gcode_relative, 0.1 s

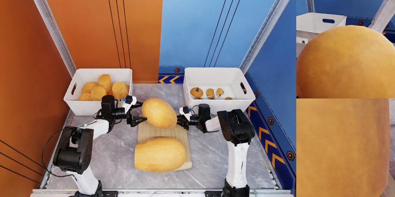R 411 -92 43, 17 97 -19, 98 -18 -2, 14. L 365 88 193, 16 -98 -9, -98 -17 4, 93. Camera -129 57 873, 65 1 -76, 0 -100 -1

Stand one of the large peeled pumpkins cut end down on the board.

T1 G91 G1 X-5.3 Y-12.6 Z-0.1 A0.2 B1.9 C-0.8 S53.8
T2 G91 G1 X0.6 Y-1.1 Z0.4 A-0.1 B0.2 C-0.2 S93.2
